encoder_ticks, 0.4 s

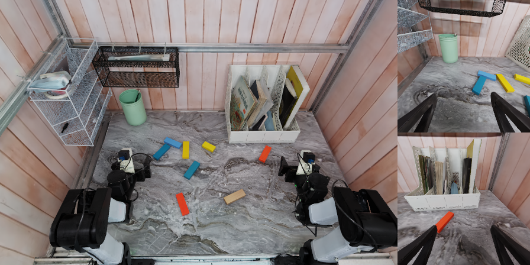R joints -6 90 10 72 -2 -1, 360 -336 120, 99 -8 -15, -8 -100 0, 90. L joints 2 91 14 67 6 -3, 375 301 115, 98 -6 -19, -5 -100 6, 90. Camera -120 60 886, 63 -1 -77, -2 -100 0
1979,3071,2163,2862,2028,2039,90,2076,3084,2205,2806,2115,2016,90

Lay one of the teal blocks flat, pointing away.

1979,3071,2163,2862,2028,2039,90,2083,3049,2255,2658,2157,2038,90
